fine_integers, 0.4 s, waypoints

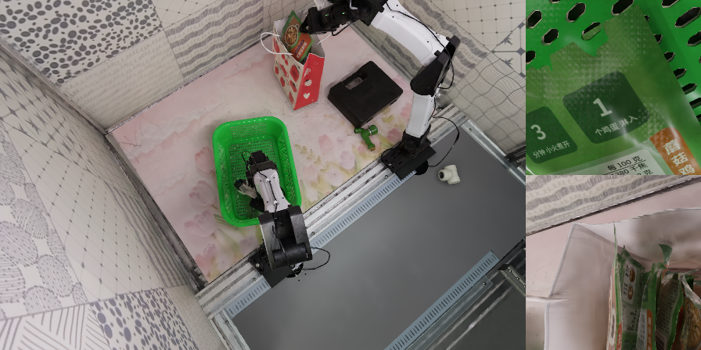R 492 -153 292, 62 27 -73, -11 -90 -43, 3. L 142 249 26, -18 7 -98, 40 -91 -13, 0. Camera -15 389 1033, 24 -19 -95, -59 -81 1
49227,-15279,29221,-25935,3436,-8780,302,14202,24929,2597,-29609,-6400,2435,0

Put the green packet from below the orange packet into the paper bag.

48773,-15368,27810,-26284,3591,-8224,0,14890,24724,2003,-29766,-6581,2124,0
